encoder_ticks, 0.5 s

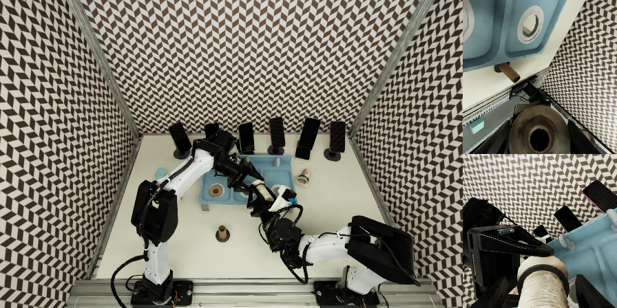R joints 64 93 29 72 50 34, 279 -25 209, 97 23 8, 22 -73 -64, 65. L joints -28 109 94 -56 56 -53, 303 -13 205, -24 -82 -52, 37 -57 73, 56. Camera -117 67 892, 63 1 -78, 0 -100 -1
2778,3106,2372,2868,2621,2437,65,1730,3293,3121,1415,2689,1445,56

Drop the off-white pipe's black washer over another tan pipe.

2776,3100,2372,2850,2616,2442,32,1730,3293,3118,1415,2691,1445,38
